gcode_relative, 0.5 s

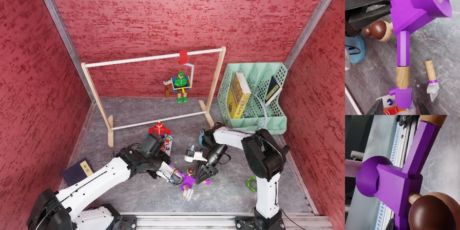R 159 -49 104, -69 58 -43, 63 18 -76, 14. L 202 76 151, 22 -54 -81, -66 53 -53, 36. Camera -119 73 890, 63 -1 -77, 0 -100 2

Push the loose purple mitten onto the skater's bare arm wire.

T1 G91 G1 X-12.2 Y-9.8 Z10.7 A0.3 B-10.3 C6.0 S0.0
T2 G91 G1 X-4.9 Y71.6 Z8.6 A5.9 B7.8 C13.7 S35.8
